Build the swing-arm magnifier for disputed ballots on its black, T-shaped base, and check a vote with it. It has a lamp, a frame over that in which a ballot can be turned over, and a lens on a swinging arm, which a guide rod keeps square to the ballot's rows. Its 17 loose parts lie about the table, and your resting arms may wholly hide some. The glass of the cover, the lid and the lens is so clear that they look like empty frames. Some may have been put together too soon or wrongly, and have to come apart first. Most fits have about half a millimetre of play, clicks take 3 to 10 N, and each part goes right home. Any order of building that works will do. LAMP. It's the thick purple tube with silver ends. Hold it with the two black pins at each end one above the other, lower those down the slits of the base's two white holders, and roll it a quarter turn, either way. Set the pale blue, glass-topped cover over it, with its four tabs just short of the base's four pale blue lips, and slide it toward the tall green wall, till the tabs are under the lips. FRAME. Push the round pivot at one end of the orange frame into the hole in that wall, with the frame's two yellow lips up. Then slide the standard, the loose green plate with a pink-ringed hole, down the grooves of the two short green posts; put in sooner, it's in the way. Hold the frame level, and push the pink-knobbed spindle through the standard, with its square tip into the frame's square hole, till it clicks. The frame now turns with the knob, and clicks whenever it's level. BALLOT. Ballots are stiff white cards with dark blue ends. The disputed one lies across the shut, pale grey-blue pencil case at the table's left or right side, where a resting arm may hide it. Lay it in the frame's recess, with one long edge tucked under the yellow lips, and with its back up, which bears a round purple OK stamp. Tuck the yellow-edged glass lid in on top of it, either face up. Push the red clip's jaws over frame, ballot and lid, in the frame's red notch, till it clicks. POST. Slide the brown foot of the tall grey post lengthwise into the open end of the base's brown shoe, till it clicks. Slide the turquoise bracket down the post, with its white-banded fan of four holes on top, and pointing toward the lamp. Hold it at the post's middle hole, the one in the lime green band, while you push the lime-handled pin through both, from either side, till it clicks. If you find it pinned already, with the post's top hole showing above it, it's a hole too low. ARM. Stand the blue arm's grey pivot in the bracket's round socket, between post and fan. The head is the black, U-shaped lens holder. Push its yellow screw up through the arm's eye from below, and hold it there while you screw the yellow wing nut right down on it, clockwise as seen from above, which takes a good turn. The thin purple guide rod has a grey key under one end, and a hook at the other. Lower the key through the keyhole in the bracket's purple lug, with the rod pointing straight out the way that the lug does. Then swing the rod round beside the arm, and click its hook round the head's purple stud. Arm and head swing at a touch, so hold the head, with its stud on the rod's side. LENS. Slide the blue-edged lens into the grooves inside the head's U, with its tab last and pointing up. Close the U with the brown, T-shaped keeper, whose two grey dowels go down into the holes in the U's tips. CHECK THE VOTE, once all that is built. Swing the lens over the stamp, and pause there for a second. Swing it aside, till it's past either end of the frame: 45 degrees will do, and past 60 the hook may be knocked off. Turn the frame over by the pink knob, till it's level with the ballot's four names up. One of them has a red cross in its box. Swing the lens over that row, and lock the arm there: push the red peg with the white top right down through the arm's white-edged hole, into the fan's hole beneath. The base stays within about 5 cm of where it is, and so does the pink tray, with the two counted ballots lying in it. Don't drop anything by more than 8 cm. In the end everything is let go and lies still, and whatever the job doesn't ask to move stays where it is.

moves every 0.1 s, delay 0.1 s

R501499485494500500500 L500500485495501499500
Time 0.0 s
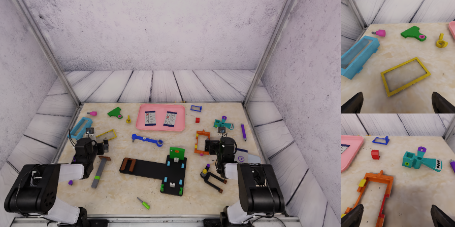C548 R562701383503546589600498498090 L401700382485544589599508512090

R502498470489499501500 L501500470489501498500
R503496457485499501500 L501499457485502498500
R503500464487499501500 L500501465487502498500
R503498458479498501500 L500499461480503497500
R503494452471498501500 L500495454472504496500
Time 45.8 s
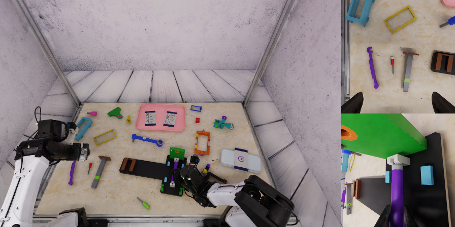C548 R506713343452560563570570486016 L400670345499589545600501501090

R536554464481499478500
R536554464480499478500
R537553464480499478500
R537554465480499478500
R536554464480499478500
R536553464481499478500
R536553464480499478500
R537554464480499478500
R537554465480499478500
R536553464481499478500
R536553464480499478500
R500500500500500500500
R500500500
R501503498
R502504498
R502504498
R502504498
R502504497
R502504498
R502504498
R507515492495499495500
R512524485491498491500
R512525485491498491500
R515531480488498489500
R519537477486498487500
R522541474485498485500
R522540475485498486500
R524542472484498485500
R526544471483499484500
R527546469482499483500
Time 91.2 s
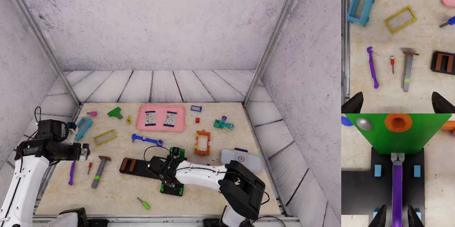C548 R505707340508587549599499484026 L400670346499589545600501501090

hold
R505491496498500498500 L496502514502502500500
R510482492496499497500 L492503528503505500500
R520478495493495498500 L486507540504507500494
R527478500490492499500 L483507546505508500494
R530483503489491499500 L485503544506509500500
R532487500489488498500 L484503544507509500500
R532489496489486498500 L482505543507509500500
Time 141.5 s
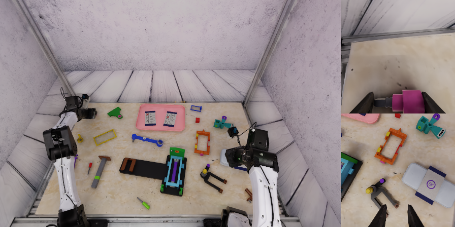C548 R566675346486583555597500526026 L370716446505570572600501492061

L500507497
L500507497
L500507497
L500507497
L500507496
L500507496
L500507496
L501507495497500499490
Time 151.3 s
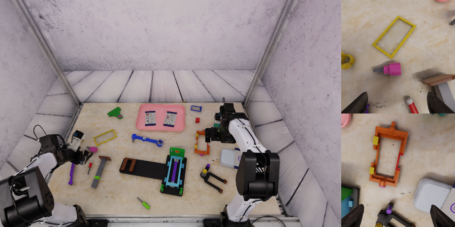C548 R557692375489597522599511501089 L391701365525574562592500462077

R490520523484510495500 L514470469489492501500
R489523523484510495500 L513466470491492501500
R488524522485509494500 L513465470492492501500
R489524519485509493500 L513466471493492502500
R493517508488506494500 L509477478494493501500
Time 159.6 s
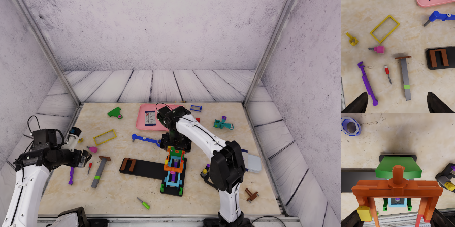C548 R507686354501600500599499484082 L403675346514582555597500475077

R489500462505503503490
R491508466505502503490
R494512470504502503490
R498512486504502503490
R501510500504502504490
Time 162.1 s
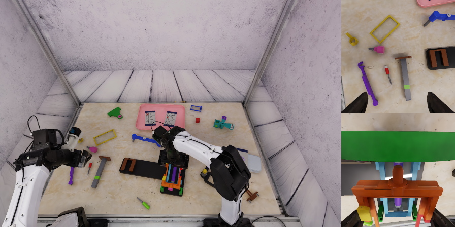C548 R505700344503600500599497484082 L403675346514582555597500475077

R501496499
hold
hold
hold
hold
R500501501499500501508
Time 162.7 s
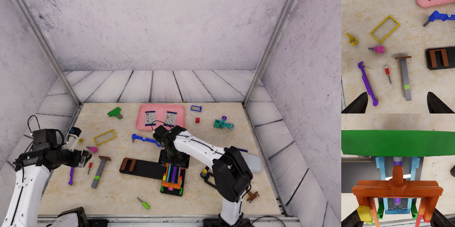C548 R506699343502600501599498484082 L403675346514582555597500475077

R500500503499500502500
R501500505
R501500507
R499501505
R498502502
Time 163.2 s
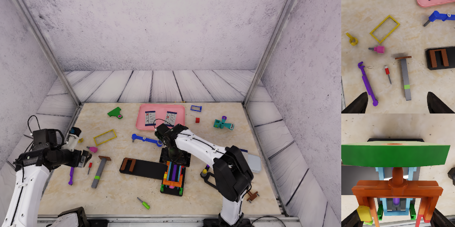C548 R507698346502600502599499483082 L403675346514582555597500475077

R497503499
R497504498
R497504498
R497504498
R498504499
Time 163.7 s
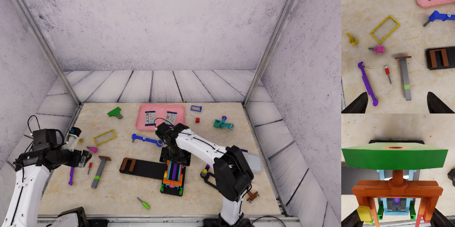C548 R507698346501600501599500484082 L403675346514582555597500475077

R498503499
R499503500
R499503500
R499503500
hold
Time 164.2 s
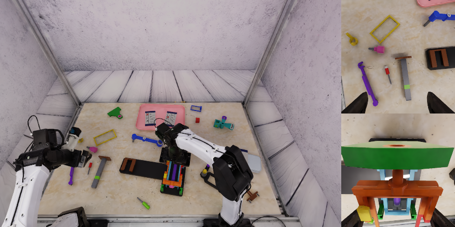C548 R506698345500600500599500484082 L403675346514582555597500475077

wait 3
R500500502
R500500503
R500500504
R500500505
R501500506
R502500506
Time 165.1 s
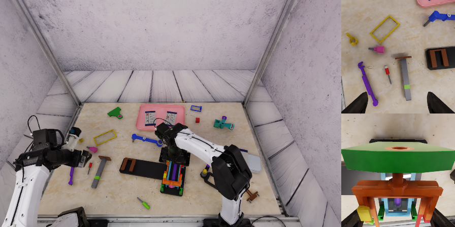C548 R506699346501600500599499484082 L403675346514582555597500475077

R502500505
R502499504
R501499503
R501500503
R501500503
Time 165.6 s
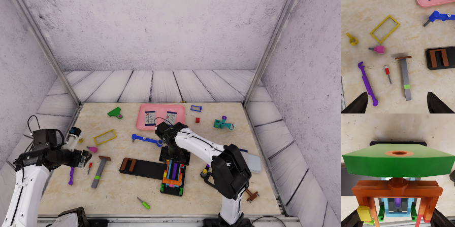C548 R506699347501600500599499484082 L403675346514582555597500475077

R501500502
R501500502
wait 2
R501500503
R501500505
R501500508
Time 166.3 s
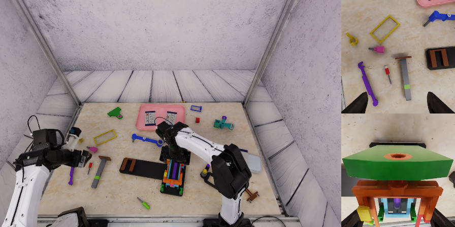C548 R507699348501600500599499484082 L403675346514582555597500475077

R501500509
R501500506
R500500502
hold
hold
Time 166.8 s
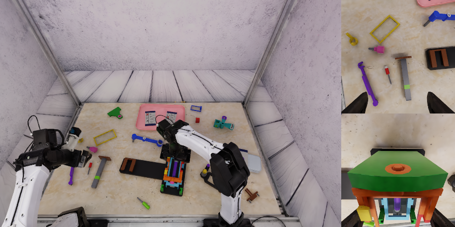C548 R507699350501600500599499484082 L403675346514582555597500475077

hold
L495504514498494501500
L490507527496487502500
L490505526497488502500
L489502533498484504477
L489500536500481505477
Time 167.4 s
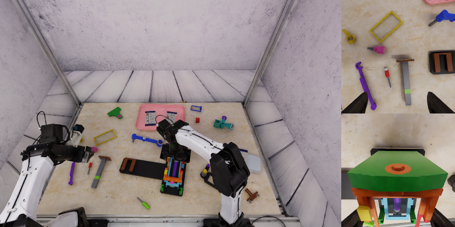C548 R507699350501600500599499484082 L403679351512586550598498481072

L491501540500481505487
L492506542500479505500
L494507542501478505500
L497506544502478505500
L499506545504478505500
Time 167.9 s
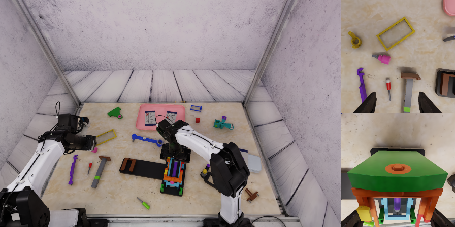C548 R507699350501600500599499484082 L403683365500588547600501498055

L500506545505478506500
L501506543505479506500
L503506544506479506500
L503506544507479506500
L503506542507480506500
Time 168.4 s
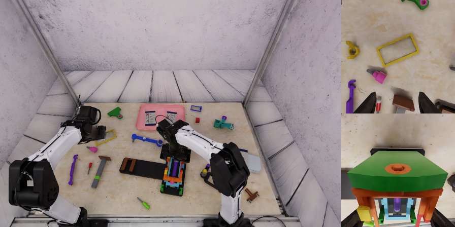C548 R507699350501600500599499484082 L408689382487588546598505517055

L504507541508480506500
L504507542508480506500
L504507540508481506500
L504508541509481506500
L503509540510481507500
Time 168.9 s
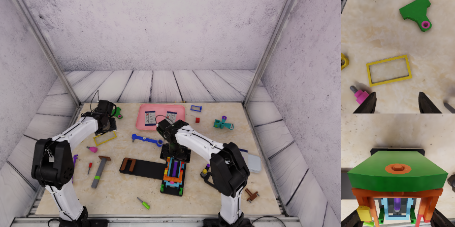C548 R507699350501600500599499484082 L413695398475584548593508535055

L503509538509482507500
L503511538510481507500
L502513537510481507500
L500513533509482508500
L501516532509482508500
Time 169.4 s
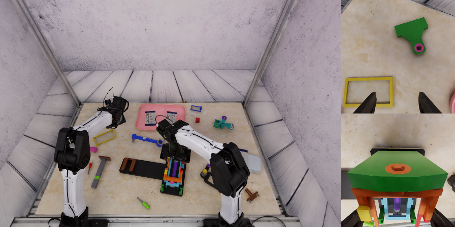C548 R507699350501600500599499484082 L418701414464578550585506552054

L503517531510483507500
L503517527509484507500
L502518521508485507500
L500517515507487507500
L498514511506488506500
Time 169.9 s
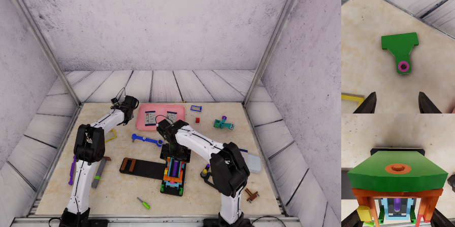C548 R507699350501600500599499484082 L422708428454571553577501564054

L496512507505490506500
L496510506504491506500
L495507502502493506500
L493505502501494506500
L491505500500496506500
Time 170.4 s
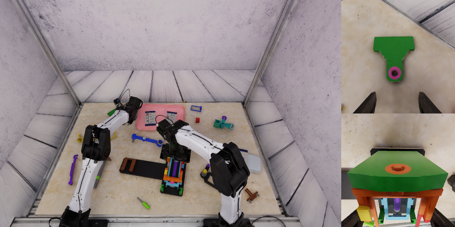C548 R507699350501600500599499484082 L424712433450567555572497570054

L489505501500496506500
L487506502500496505500
L487506504500497505500
L488505503500497505500
L488504501500497505500
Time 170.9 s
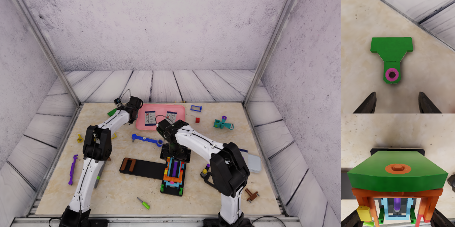C548 R507699350501600500599499484082 L424713434450567555571496570054

L488503500500497505500
L488503500499497505500
L488504499499497505500
L489504499499497505500
L489504497498497505500
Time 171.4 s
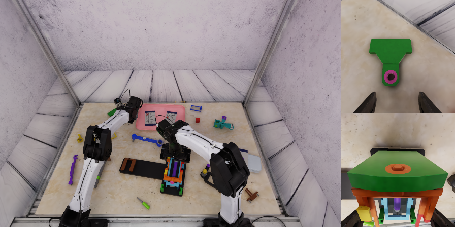C548 R507699350501600500599499484082 L423713435449566556571495570054

L492503498498498504500
L496501498499499503500
L498499498
L500499498
hold
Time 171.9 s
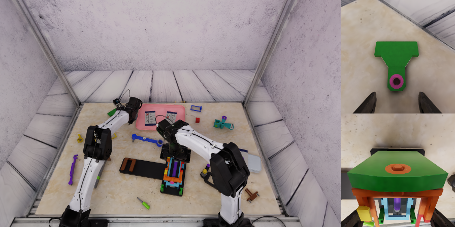C548 R507699350501600500599499484082 L421714435445564554569499572054

hold
hold
hold
L501498500
L502497501
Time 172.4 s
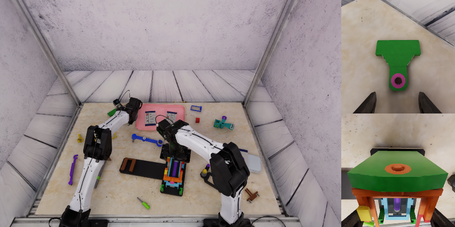C548 R507699350501600500599499484082 L420715434445564553569500572054

L502496501
L502496501
L502496501
L502496501
L501496501
L501496501
L501497501
L501497501
L501497501
L497501505
L495505508
L494508510
L492510511
L492515509
L492521507
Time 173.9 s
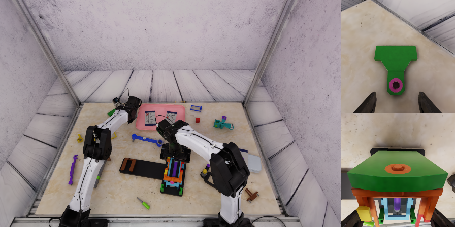C548 R507699350501600500599499484082 L420712436445563555570498572054

L492526507497501500500
L494525505497501500500
L494525505497500500500
L493523506
L494523506
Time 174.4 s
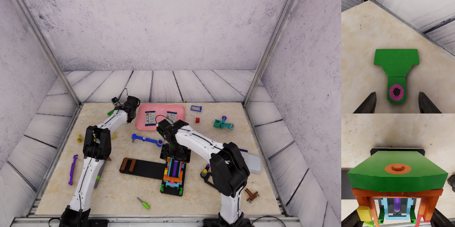C548 R507699350501600500599499484082 L418713438445563555570498572054

L494523503497500500500
L495522501497500500500
L496521501497500499500
L497521501497500499500
L497521500497500499460
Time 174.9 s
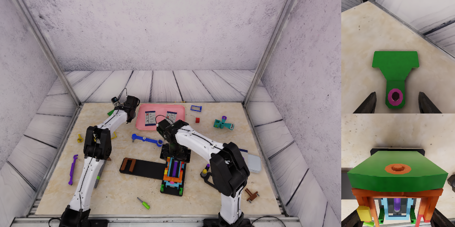C548 R507699350501600500599499484082 L417714439445562555569498572054

L497519500497500500460
L498512500498500500465
L500508500499501499485
L501507499
L501506498
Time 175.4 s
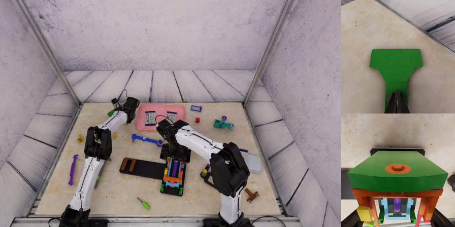C548 R507699350501600500599499484082 L416717440445563555569498572000

L501505497
L501505497
L501505497
L501505496
L501505496
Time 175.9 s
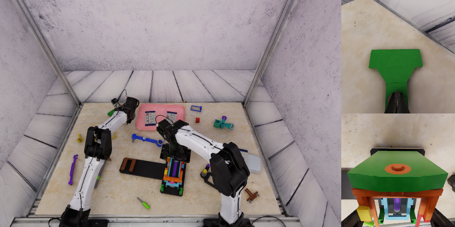C548 R507699350501600500599499484082 L416717440445563555569498572000

L501505496
L501505496497500500500
L501505496497500500500
L501505496497500500500
L501505496
L501504496
L501504497
L501504497
L501503497
L500503498
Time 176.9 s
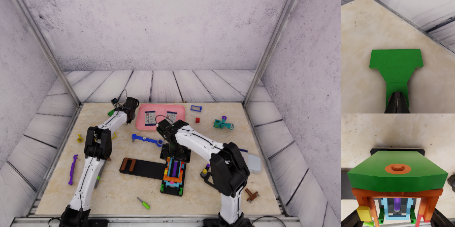C548 R507699350501600500599499484082 L416717440445563555569498572000

L500503498
L500503499
L500503499
L500503499
L500503499
L500503499
L499503499
L499503499
L500503499
L500503499
L500503499
L500503499499500500540
L500503499499500500540
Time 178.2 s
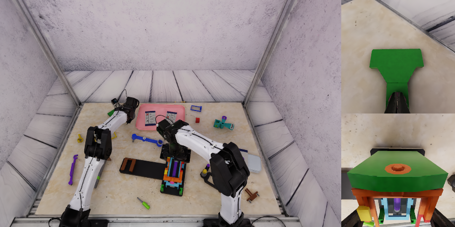C548 R507699350501600500599499484082 L416717440445563555569498572006

L499505498499501500537
L497504498499500501511
L497504498498500501506
L497504496497500501500
L497504496497500501500
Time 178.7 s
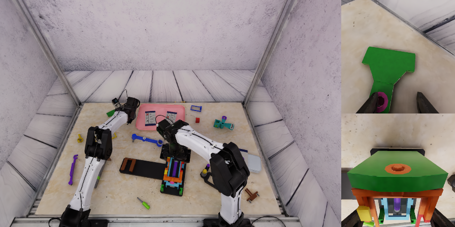C548 R507699350501600500599499484082 L417717441445562556570497572049

L497503496
L499504495497499501500
L500504493497498502500
L501506495497498501500
L501508497497498501500
L500508498
L500507497
L500507496
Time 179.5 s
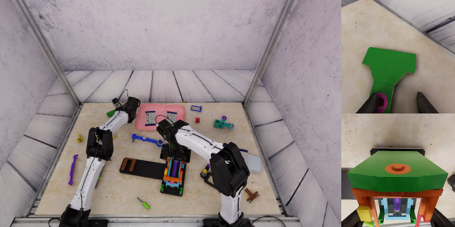C548 R507699350501600500599499484082 L417717441443562554568499573049

L500507496
L500507496
L500507496
L501507496
L501507496
L500502499500500499460
L500497501501500500460
L502496503501501499469
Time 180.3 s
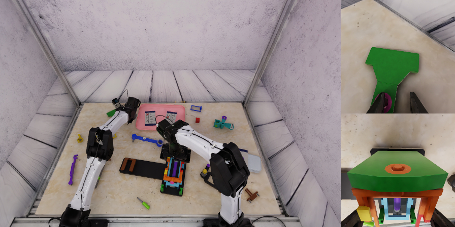C548 R507699350501600500599499484082 L416718440441561553568501574021

L505497504502502497489
L505497504502502497492
L506498504502502497492
L506498504502502497492
L505498504502502497492
L505498504502502497492
L505498504502502497492
L503497503501501498514
L500496501501500500500
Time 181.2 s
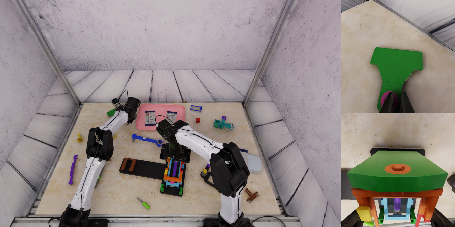C548 R507699350501600500599499484082 L415717440441561552567502574009

L500496501
L501495501501500500490
L501491501501500500490
L502486502502500499494
L501486502502501498540
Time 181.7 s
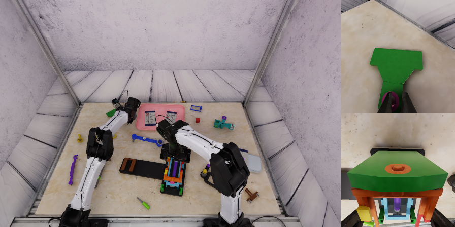C548 R507699350501600500599499484082 L415717439440561551567504574012

L499485500502501499540
L499485500503501499524
L498485499
L499484501
L500484502
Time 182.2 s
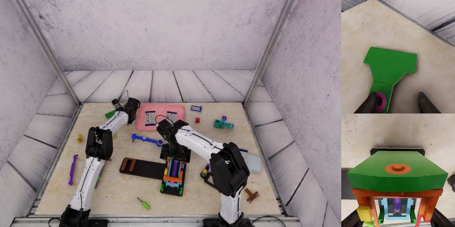C548 R507699350501600500599499484082 L415718438440561552567504574053

L500484503
L500484503
L500484503
L500485503
L500484503
L500479503
L500474503
L501471501
L503467500503500498500
L503466502504500498500
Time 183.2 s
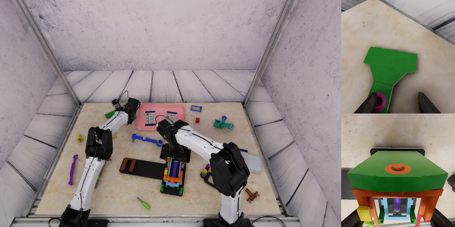C548 R507699350501600500599499484082 L415718437440562551567505574053

L503467503505500498500
L503466506506500498500
L503466507507500498500
L503466508508500498500
L503466510509500498500
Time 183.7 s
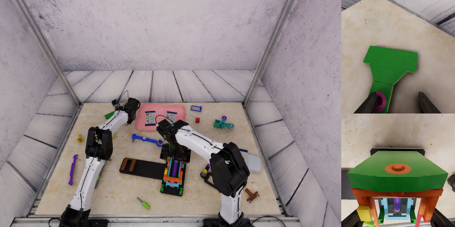C548 R507699350501600500599499484082 L415718435440564548568509573053

L502467510509500498500
L502468509509500498500
L501469509509499499500
L500472509508499500500
L499482507506499500500
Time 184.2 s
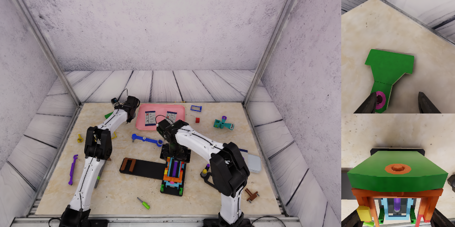C548 R507699350501600500599499484082 L416713436442564550568505573053

L499493505504499501500
L499499502
L498500501
L497501500
L498502499
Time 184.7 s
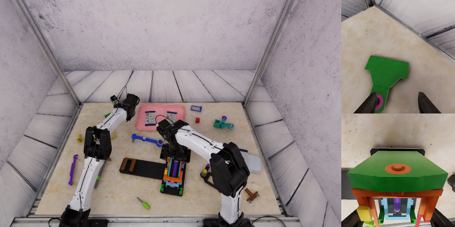C548 R507699350501600500599499484082 L416710438442562553568501573053

L499502499
L499503499
L499503499
L500503499
L500503499
L500503499
L500503499
L500503499
L500503499
L502500496499507497500
L503497493498514493500
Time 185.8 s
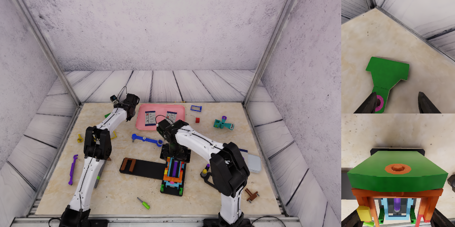C548 R507699350501600500599499484082 L415710438441561553567502574053

L503497486497517492500
L503488492502516491500
L501487496504514492500
L502492500503512493500
L503499501502510495500
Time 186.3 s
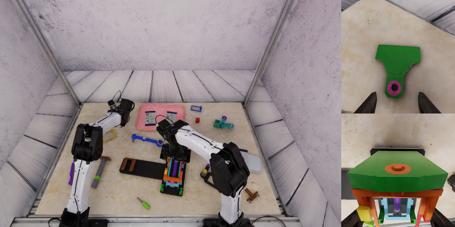C548 R507699350501600500599499484082 L414713428452568555577503564053

L503501501502508496500
L503500500502507496500
L502497501502506497500
L501494503502505497500
L500494502502504497500
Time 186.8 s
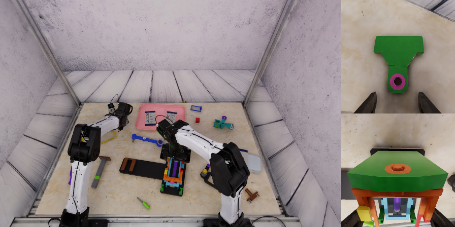C548 R507699350501600500599499484082 L414716426456570556581503559053

L499496501502504497500
L500495501502504497500
L501494503502503497500
L502491506503503497500
L502490506503503497500
